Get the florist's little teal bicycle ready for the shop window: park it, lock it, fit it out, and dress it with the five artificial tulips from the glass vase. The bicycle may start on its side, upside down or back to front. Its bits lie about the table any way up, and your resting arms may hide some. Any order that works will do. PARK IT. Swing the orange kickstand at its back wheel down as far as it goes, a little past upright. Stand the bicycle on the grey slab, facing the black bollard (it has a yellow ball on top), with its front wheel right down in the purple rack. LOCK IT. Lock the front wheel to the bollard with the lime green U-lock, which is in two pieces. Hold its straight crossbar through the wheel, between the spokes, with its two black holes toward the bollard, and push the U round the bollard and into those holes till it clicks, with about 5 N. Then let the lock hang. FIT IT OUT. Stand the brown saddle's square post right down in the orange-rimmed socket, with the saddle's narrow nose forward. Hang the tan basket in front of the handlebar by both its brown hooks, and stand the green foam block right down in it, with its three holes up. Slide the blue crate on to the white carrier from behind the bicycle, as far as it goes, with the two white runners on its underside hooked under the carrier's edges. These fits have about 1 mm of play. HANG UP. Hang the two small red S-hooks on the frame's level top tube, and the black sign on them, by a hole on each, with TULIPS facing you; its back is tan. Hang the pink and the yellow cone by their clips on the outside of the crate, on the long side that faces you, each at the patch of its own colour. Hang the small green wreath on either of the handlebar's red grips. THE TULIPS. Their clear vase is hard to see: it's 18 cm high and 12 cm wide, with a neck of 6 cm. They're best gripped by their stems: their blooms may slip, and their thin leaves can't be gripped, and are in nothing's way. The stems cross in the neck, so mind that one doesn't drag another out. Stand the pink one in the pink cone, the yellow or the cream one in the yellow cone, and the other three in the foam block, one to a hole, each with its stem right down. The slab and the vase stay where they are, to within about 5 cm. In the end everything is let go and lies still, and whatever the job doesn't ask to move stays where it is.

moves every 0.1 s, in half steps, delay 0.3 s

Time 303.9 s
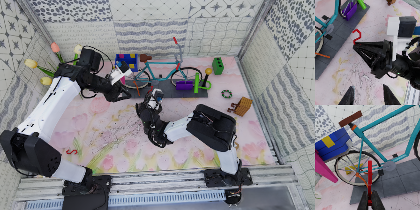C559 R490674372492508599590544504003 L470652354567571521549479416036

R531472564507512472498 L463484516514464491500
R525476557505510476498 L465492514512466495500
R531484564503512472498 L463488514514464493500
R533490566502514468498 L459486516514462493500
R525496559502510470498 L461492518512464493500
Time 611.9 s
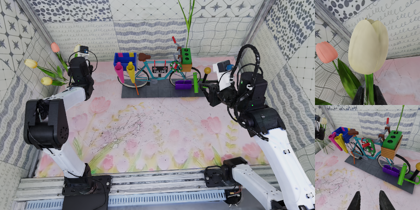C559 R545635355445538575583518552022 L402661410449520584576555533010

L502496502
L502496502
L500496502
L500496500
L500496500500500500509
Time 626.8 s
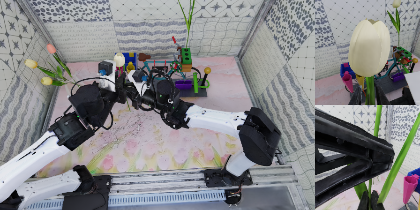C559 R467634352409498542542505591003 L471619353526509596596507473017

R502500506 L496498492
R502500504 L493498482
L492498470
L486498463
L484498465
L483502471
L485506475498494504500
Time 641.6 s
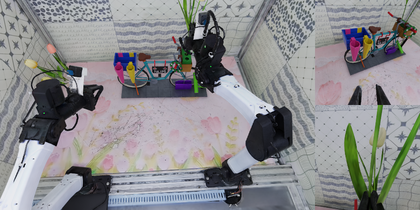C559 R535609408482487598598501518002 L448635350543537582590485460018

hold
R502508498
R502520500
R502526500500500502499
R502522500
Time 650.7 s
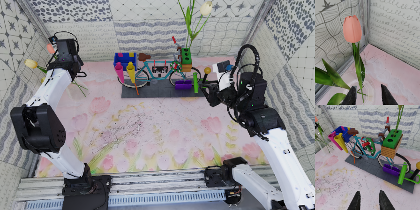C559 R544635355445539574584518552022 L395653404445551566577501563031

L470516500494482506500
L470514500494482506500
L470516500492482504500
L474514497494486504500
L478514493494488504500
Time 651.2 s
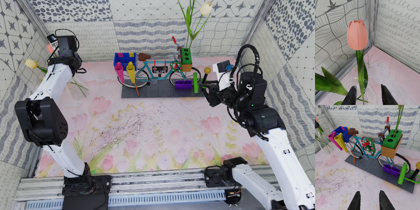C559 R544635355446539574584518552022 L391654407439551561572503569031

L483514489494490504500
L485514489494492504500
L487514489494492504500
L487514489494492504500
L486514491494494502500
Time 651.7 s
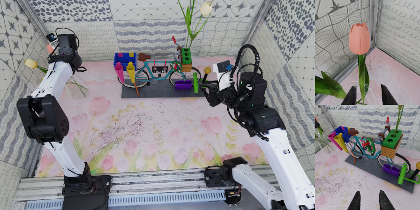C559 R544635355446539574584518552022 L390654408437551559570503572031

L490512493494496502500
L494508496
hold
hold
L502496502
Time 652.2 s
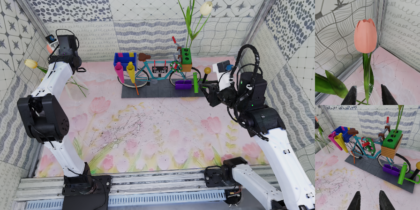C559 R544635355446539574584518552022 L388656407435552555567506574031

L502496502
L502496502
L502496502
L502496502
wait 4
L488504507496502504500
L471508513492504508500
L473510511492504506500
L473516511494504504500
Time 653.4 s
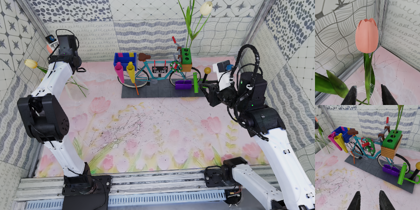C559 R545635355446539575584518552022 L388656407434552555567507574031

L479514515
L483514521
L483514523
L487510521
L489508519
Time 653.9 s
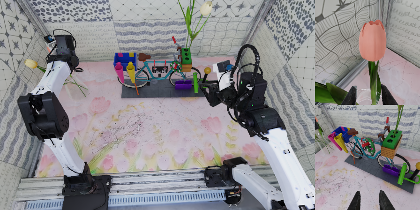C559 R545635355446538575584518552022 L383658408433552553567512574031

L491504520
L489506519
L491506518
L493506516
L493506516
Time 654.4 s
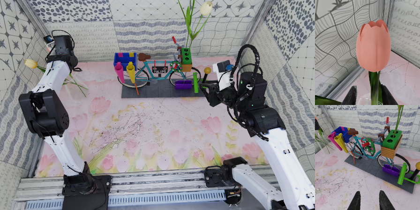C559 R545635355446538575584518552022 L380661410433552552567512573031

L495502514
L495502512
L497502510
L499500510
L499500510
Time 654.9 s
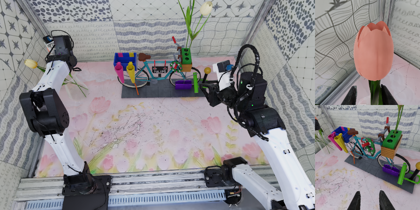C559 R545635355446538575584518552022 L379662411433552553567512573031

L499502510
L500502508
L500500504
hold
hold
hold
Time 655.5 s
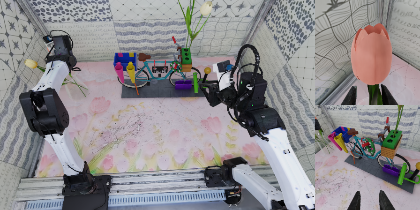C559 R545635355446538575584518552022 L379662412434552554568511573031

hold
L500502498500498500495
L500502498500498500495
L500502498500498500495
L500502498500498500495
L500502498500498500495
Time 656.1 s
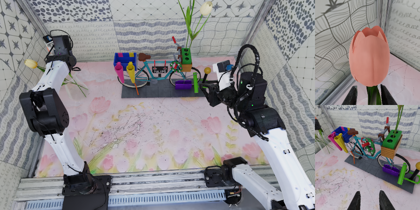C559 R545635355446538575584518552022 L379662413434552555568511572028

L500502498500500502495
L500502498500500502495
L498502498500498502495
L500504496498498500495
L500504496498498500495
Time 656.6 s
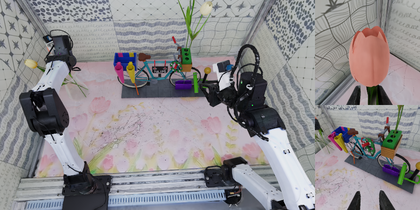C559 R545635355446538575584518552022 L379661413434551555568510572020

L500504496498500500495
L500504496498500500495
L500504496498500500495
L500500498498500500495
L500498498498500500495
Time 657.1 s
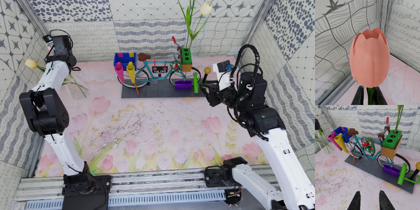C559 R545635355446538575584518552022 L379661413434551555568510572011

L500498500498500500496
hold
hold
hold
L502498500500500500509
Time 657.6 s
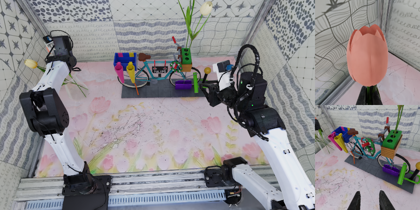C559 R545635355446538575584518552022 L379662413434551554568511573003

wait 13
L500482502506500504500
L500466502510500508500
L500452502513500513500
L498442498515500515500
L502432494517500517500
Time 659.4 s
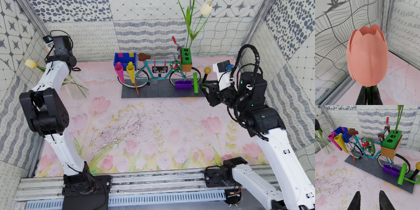C559 R545635355446538575584518552022 L378662412433551554568511573003

L505422488519500517500
L505412488519500517500
L505406490519498517500
L502410492515498515500
L502414492511498513500
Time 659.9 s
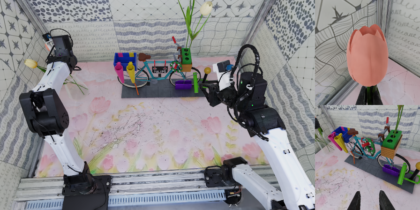C559 R545635355446538575584518552022 L378657414431544557567511573004

L502410494511500511500
L504406492511500511500
L507412490509500510500
L509416488509500510500
L511414487509500510500
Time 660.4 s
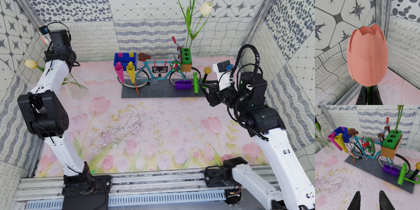C559 R545635355446538575584518552022 L378647415428536560567510574004

L511410487511500511500
L513396483513498513500
L515382477515498513500
L520374471517500515500
L524370465519500515500
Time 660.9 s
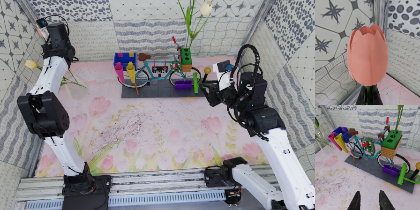C559 R545635355446538575584518552022 L379638416427531561566510574004

L528372459521500517500
L530372457521500517500
L533378452523498517500
L533384450523498517500
L537392444521498519500
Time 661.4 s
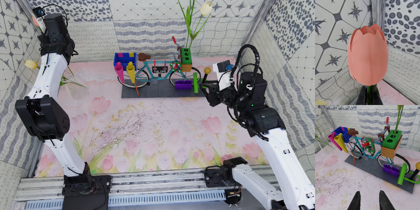C559 R545635355446538575584518552022 L383623414425521563566510575004

L537404442519498519500
L524432453513498515500
L512454467510496508500
L501472476506496506500
L499484482
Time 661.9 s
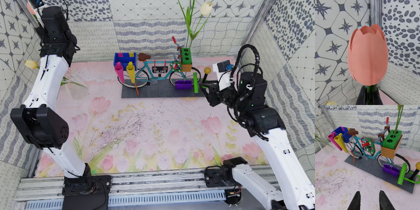C559 R545635355446538575584518552022 L391606408425506565566507575004

L501486484
L503486484
L503486486
L503484488
L502488492
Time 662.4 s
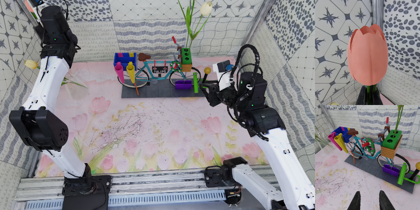C559 R545635355446538575584518552022 L391603406423503564564507576004

L502496498
L502504502
L500508504
L500508504
L500508504
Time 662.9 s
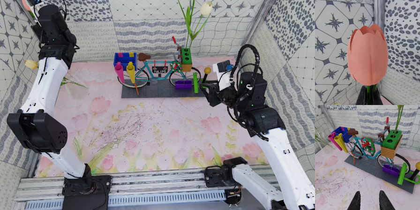C559 R545635355446538575584518552022 L391600404423501564564506577004

L500506504
L500506504
L500506502
L500506502
L500506502
L500504502
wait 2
L522466499498512500490
L542430494498524500496
L567416489500538502497
L583420484504546502497
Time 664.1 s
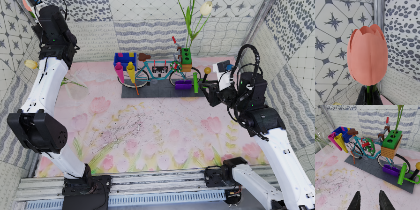C559 R545635355446538575584518552022 L391601404423501564564507576003

L565456487500538502498
L569466487498540504498
L575474488498544504498
L591478487498552506498
L599474481500556506498
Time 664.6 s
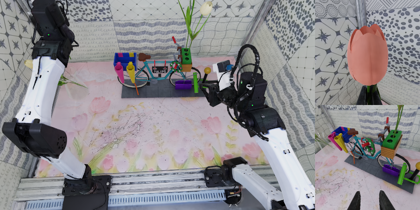C559 R545635355446538575584518552022 L402590402437501578578507563002

L599472479502558504498
L599472479502558504498
L601480481502558504498
L603486481502558506498
L605490481502558506498
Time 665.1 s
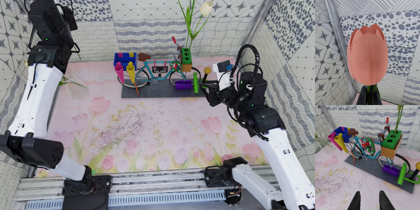C559 R545635355446538575584518552022 L418587399463501593592509537002

L605488479502558506498
L605488477502558504498
L603488473504558504498
L598496473504556504498
L590498473504550504498
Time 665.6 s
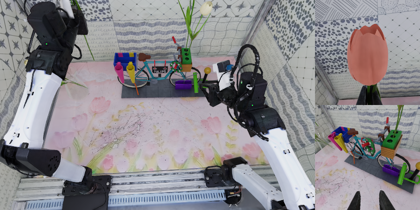C559 R545635355446538575584518552022 L436586396495501600599511505002

L577494476504544502498
L561494477506536502498
L547496480508528500498
L537500482508522500498
L531490484510520501498
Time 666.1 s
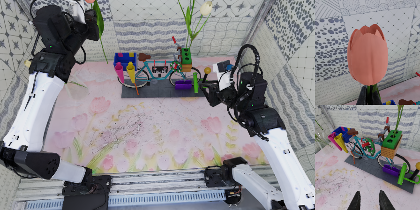C559 R545635355446538575584518552022 L451588393524503597596512476002

L525480483512516499498
L523474481514514499498
L521476481512514499498
L521478483512514499498
L517476485512510499498
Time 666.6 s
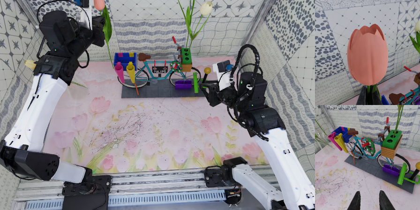C559 R545635355446538575584518552022 L456594392535506594593511465002

L513474487512508499498
L509470486512506499498
L505468486512506499498
L505470488512504499498
L505470488510504499498
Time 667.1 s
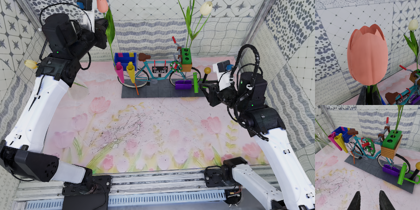C559 R545635355446538575584518552022 L459595391539505592591511461002

L503474490510502499498
L502480492506502500498
L502488496
hold
hold
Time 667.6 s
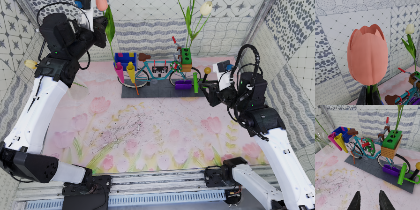C559 R545635355446538575584518552022 L459592390540501592591512460002

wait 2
L504502504502500500498
L510506508
L511512511
L507520512502498502498
L501528514
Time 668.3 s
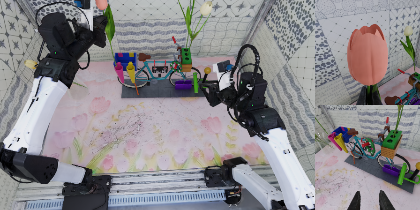C559 R545635355446538575584518552022 L460591389541500591590513459002

L499538514
L497538512
L497532510
L496530506
L496530504
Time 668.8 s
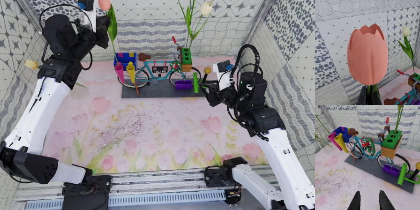C559 R545635355446538575584518552022 L462592390542499591590515458002

L494532502
L494530502
L494528502
L492528502
L492522500
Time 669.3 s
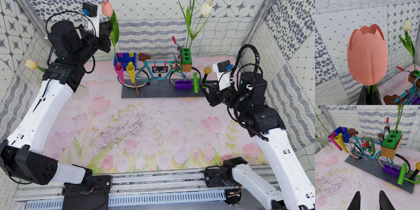C559 R545635355446538575584518552022 L462598391543500590590514458002

L492520500504496498498
L492518500
L492520500
L492520502
L492520502
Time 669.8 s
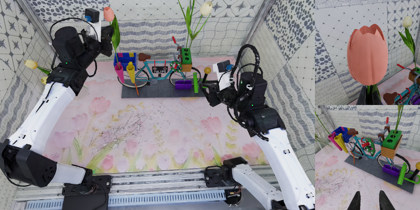C559 R545635355446538575584518552022 L462602391543499590590515458002

L492522502
L490518499
L490512499
L490508499
L490506499
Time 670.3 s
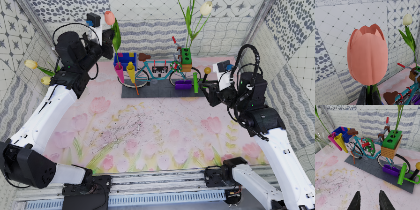C559 R545635355446538575584518552022 L462605391543498590590515458002

L490508499
L490510501
L492510502
L494506502
L496504502
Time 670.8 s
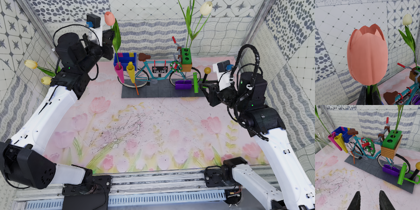C559 R545635355446538575584518552022 L462605391543498590590515458002

L496500502
hold
hold
hold
L498508498
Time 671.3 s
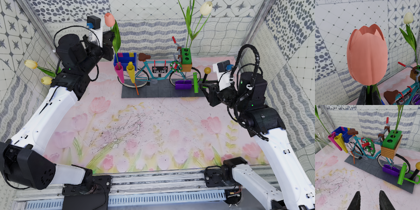C559 R545635355446538575584518552022 L462606391542498591590515459002

L498516498502500500498
L498522498
L496522500504498500498
L496520500506498500498
L494516500508498500498
L494512500508498500498
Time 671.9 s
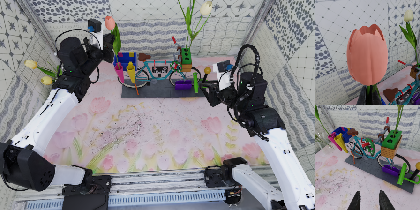C559 R545635355446538575584518552022 L462609390542498591590515459002

L494510500508498500498
L494512500508498500498
L494514500506498500498
L494514502
L494512502
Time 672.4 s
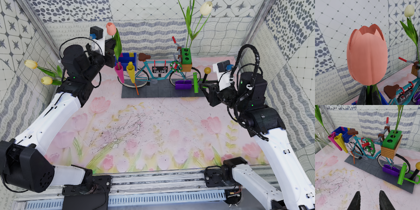C559 R545635355446538575584518552022 L461615390541497591590515460002

L494512502
L494516502
L494518502504500502498
L494518502
L496516502
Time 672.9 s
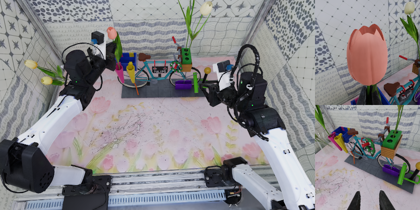C559 R545635355446538575584518552022 L461618390541495591591516461002

L498516502
L498512502
L498514504
L498516504
L498516504
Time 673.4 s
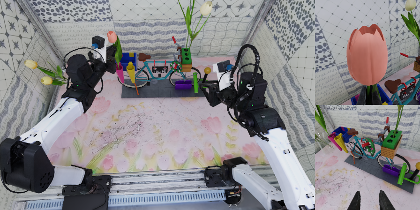C559 R545635355446538575584518552022 L461622390540494591591516461002

L498512504
L498510506
L498510506
L498510506
L498510506
